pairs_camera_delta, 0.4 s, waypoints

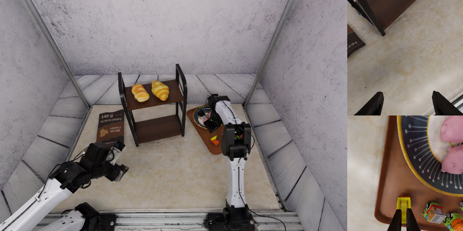R 225 93 994, 0 66 75, 79 -46 41, 6. L -239 224 749, 31 17 93, 85 38 -35, 66. Camera 886, -1 -66 -75

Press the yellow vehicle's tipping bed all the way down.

R: position x=+21 y=+25 z=-15 rotation rx=-0.7 ry=-0.3 rz=-0.4 grip=-1 | L: rotation rx=-0.1 ry=+0.0 rz=+0.0 grip=+1
